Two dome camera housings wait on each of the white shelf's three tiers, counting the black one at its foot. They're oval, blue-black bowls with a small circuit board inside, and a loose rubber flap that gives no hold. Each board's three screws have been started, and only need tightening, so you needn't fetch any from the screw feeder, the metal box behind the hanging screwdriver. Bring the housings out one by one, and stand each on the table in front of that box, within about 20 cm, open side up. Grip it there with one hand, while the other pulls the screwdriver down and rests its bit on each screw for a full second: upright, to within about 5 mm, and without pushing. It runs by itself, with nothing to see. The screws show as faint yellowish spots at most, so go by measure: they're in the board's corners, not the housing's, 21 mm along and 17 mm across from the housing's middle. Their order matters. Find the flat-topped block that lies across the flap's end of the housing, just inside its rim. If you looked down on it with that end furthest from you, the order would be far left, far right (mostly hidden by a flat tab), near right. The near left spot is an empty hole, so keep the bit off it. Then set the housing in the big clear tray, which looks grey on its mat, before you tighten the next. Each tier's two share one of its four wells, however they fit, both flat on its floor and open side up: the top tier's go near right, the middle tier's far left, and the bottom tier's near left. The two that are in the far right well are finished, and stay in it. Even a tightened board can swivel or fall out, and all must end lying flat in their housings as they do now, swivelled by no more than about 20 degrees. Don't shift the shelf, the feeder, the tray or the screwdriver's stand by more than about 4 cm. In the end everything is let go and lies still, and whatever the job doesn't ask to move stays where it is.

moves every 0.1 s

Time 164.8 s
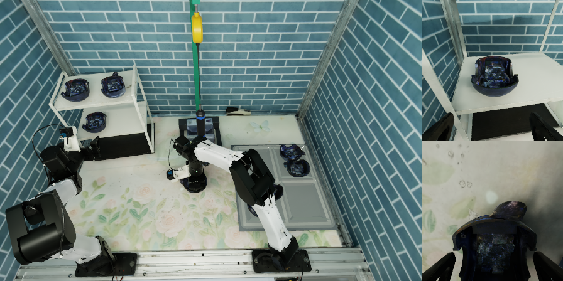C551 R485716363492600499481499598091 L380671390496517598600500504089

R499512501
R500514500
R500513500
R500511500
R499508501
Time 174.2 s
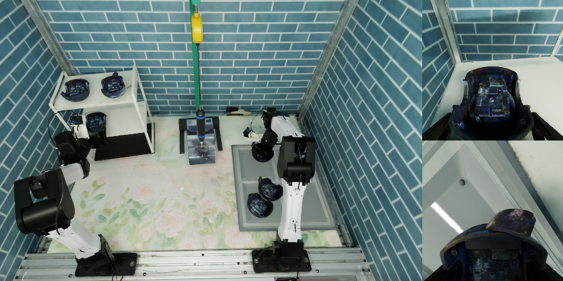C551 R562717402494600505559499581076 L380674406493519598600500507089

R500506498 L498495508
R500505498 L498495508
R500503498 L498495508
R500503497 L499496506
R500503497 L500497504501500500493
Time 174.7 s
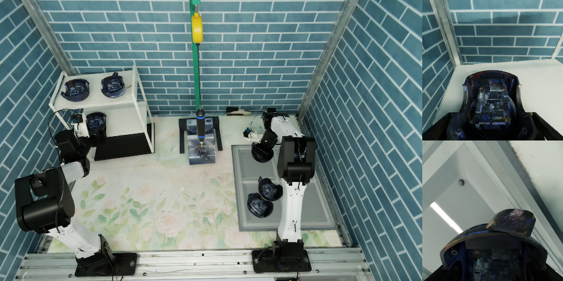C551 R562717402494600505559499581076 L380674408494518598600500507088

R500503496 L499498502501500500493
R500503496 L499499501500500500495
R500503497
R500503496
R500503497
R500503496498500499514 L500501500500500500482
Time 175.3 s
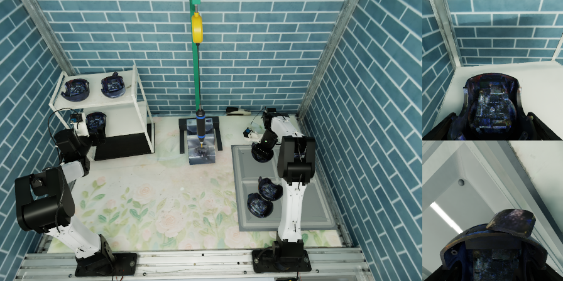C551 R562717402494600506559499581077 L380673409493517598600500507079

R500503496498500499509 L500501500500500500482
R500503497499500499505 L500501500500500500489
L500501500500500500489
L500501499500500500489
R501498502
